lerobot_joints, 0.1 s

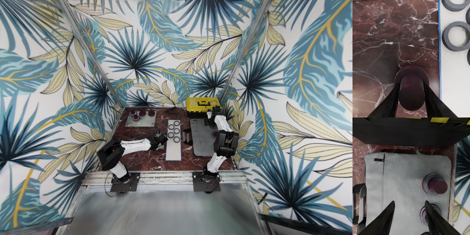R joints -12 103 83 -47 -4 -14, 417 -380 120, 37 -1 -93, 4 -100 2, 57. L joints -52 96 52 -28 -22 -49, 256 77 31, 45 0 -89, -1 -100 -1, 44. Camera -110 -56 888, 62 -2 -79, -2 -100 2
{"right_j1.pos": -12.1, "right_j2.pos": 102.7, "right_j3.pos": 82.8, "right_j4.pos": -47.4, "right_j5.pos": -4.0, "right_j6.pos": -13.9, "right_grip.pos": 61, "left_j1.pos": -51.7, "left_j2.pos": 96.2, "left_j3.pos": 52.2, "left_j4.pos": -28.3, "left_j5.pos": -22.0, "left_j6.pos": -48.5, "left_grip.pos": 47}

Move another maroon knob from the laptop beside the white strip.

{"right_j1.pos": -6.3, "right_j2.pos": 96.8, "right_j3.pos": 76.7, "right_j4.pos": -44.5, "right_j5.pos": -3.1, "right_j6.pos": -8.4, "right_grip.pos": 62, "left_j1.pos": -52.5, "left_j2.pos": 96.2, "left_j3.pos": 50.0, "left_j4.pos": -27.0, "left_j5.pos": -23.5, "left_j6.pos": -48.9, "left_grip.pos": 41}
